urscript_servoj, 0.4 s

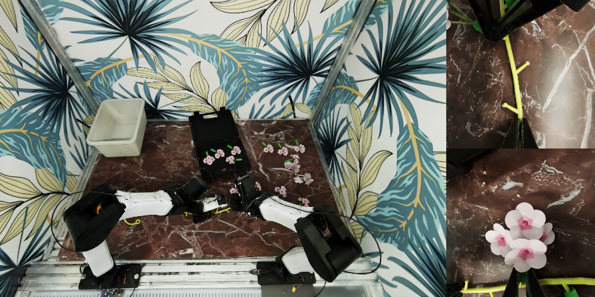R joints 30 81 32 -10 -2 33, 261 -144 20, 40 28 -87, 2 -95 -30, 9. L joints -52 105 54 -8 15 25, 218 -44 14, 8 -55 -83, -99 -16 1, 4. Camera -99 -74 880, 60 -2 -80, -2 -100 1
servoj([0.5224, 1.4173, 0.5505, -0.1767, -0.0329, 0.5825]) # right
rq_move(230) # right
servoj([-0.9011, 1.8312, 0.9391, -0.1436, 0.2686, 0.4381]) # left
rq_move(243) # left

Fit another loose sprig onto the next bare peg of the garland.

servoj([0.5467, 1.4043, 0.5020, -0.2298, -0.0487, 0.5982]) # right
rq_move(248) # right
servoj([-0.8974, 1.8510, 0.9266, -0.1917, 0.2252, 0.4185]) # left
rq_move(255) # left
